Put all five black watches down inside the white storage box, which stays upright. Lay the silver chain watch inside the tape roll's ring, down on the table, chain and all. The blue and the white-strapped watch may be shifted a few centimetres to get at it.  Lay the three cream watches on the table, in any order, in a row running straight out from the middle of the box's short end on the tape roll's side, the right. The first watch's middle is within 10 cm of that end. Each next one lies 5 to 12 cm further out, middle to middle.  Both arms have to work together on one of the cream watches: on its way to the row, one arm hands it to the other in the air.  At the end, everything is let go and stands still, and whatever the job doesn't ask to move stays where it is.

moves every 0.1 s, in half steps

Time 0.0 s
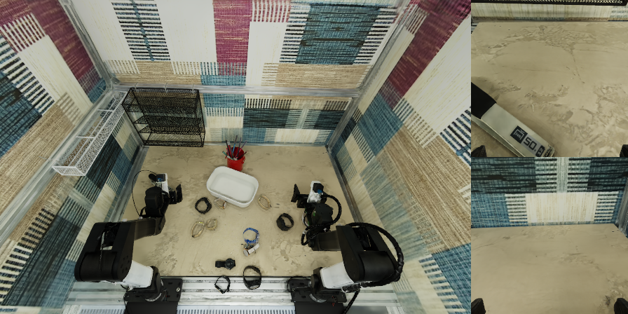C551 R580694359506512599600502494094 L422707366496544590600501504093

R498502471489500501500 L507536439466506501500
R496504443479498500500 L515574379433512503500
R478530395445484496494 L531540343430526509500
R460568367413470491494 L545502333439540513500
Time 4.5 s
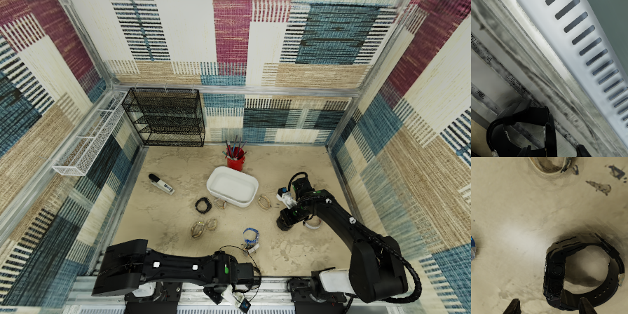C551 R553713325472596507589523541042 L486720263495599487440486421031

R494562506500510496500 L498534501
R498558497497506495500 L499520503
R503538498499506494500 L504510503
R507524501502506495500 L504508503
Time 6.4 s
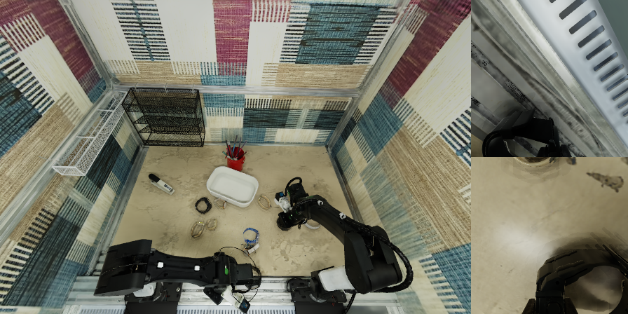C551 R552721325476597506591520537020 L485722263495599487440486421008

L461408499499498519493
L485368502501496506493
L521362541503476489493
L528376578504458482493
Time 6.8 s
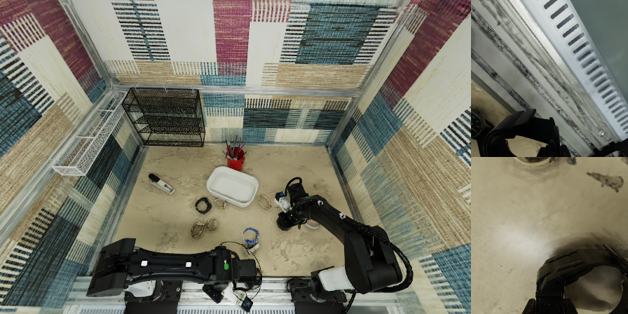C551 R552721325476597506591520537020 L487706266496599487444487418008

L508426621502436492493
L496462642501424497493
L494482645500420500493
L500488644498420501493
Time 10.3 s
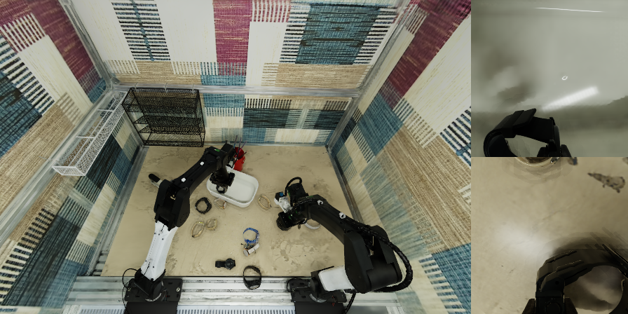C551 R552721325475597506590521537020 L489713365514599500592487463008

L497558502502500499493
L495546503502500499493
L492540498500500500493
L495526498
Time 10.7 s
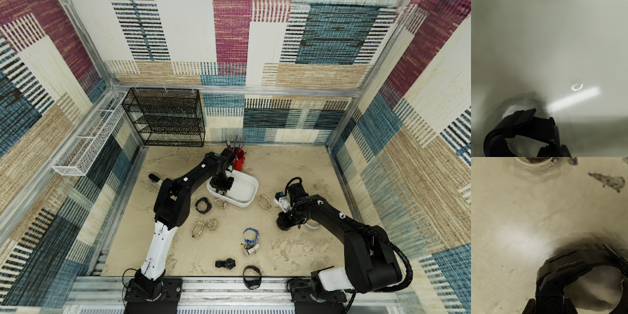C551 R552721325475597506590521537020 L488720365514599499592487463008

L495518498
L497510499
L496510497
L495508496
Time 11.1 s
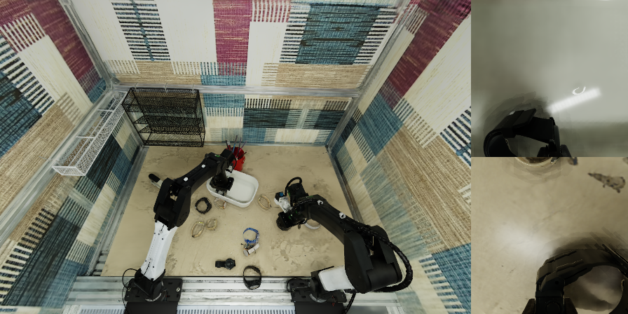C551 R552721325475597506590521537020 L488720365514599500592487463008

L495510496
L495508496499500503514
L495506496499500503511
L495504496498500501509
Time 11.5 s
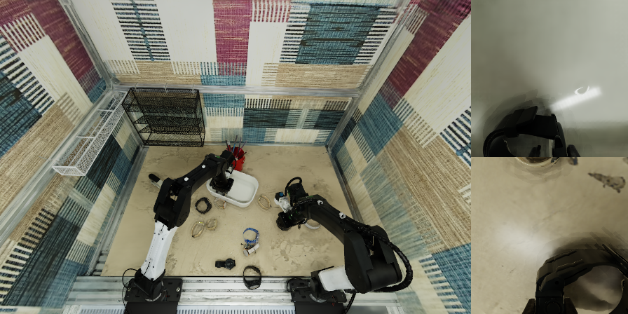C551 R552721325475597506590521537020 L487722365513599499592487464018

L500498500
L501496502
L501494502
R507476476489500497490 L491470489493502504500
R513454449478500494490 L479446475486504508500
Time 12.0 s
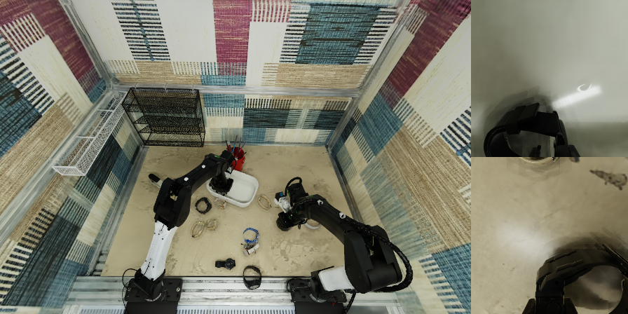C551 R552720323475597503590522537020 L487720364513599498592487464018

R509408475486510496490 L502402515509512495500
R505368513503522498490 L526376559531518482500
R475360566518534499490 L524402498535532481507
R451376593521540500490 L515430421530544483507
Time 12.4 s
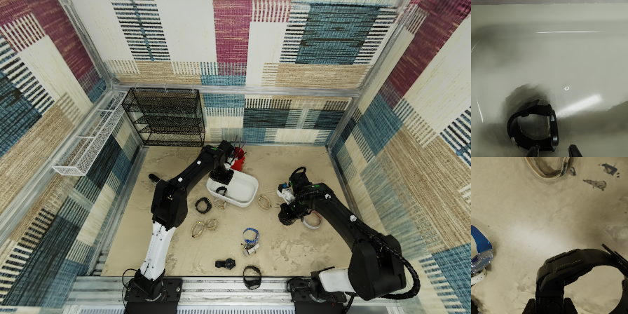C551 R550703328474596506593523528020 L487708367517598506589487456023

R431428598510546497490 L502466352520554487511
R425476599499550494490 L522472346526560481508
R427502600494556490490 L537480360532562475511
R428502604496558489490 L535488366532562475507
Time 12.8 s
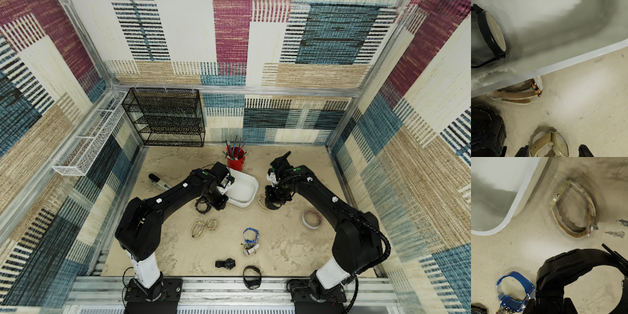C551 R535699343476597508597524509020 L484707337522597506573488433036

R428492609502560487490 L533490370531560474511
R429486611505560488490 L532490368531558474508
R427488612505554488490 L531490366529556475511
R425488613506550490490 L530490364528554475507
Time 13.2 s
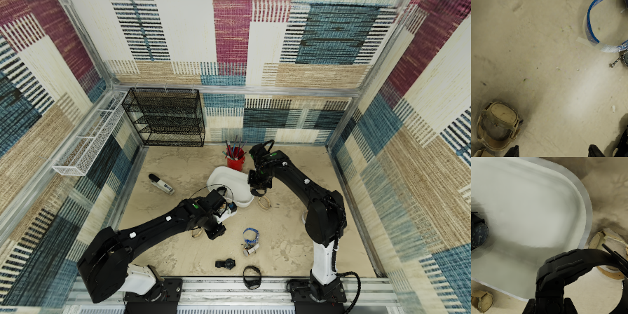C551 R519699361480597512596522485020 L484709312531595509549492413049

R434488603510538494490 L525494365526554476510
R445486590514530497490 L522498362524552477507
R476484552512520493490 L518498385519546480507
R498484529510514492490 L517496408515538482500
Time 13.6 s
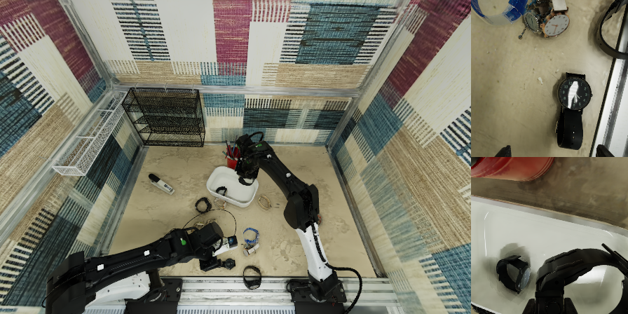C551 R508699374479596517594525474020 L485710289541591506522497402059

R514486508508510489490 L516492455510520485500
R514488508509506491490 L515494482508510489500
R511486515510504492490 L514492501505502493500
R509486516512504493490 L515492503503502494500
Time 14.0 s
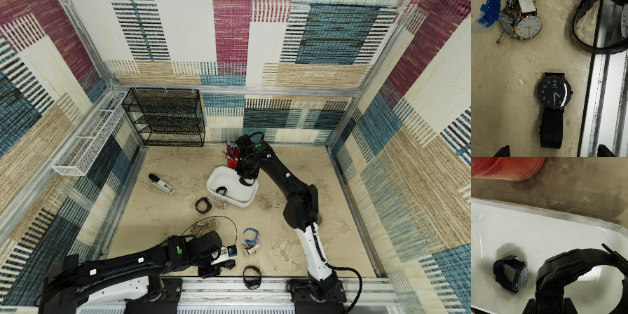C551 R509699373482597517593522472020 L485710285544590506516499401060

R506486515510504494490 L512492500503502494500
R504492511507502496490 L512492500503502494500
R499492507506500499490 L511494499502502495500
R498492505 L508496498
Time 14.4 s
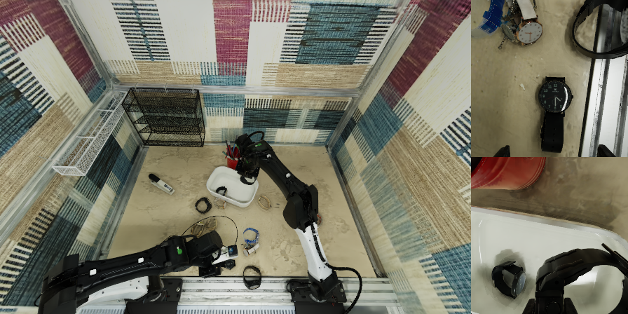C551 R510698375485597520594521472020 L486710285546589507515500401060

R497494504 L503496498
R498496501
R498496501
R500496500
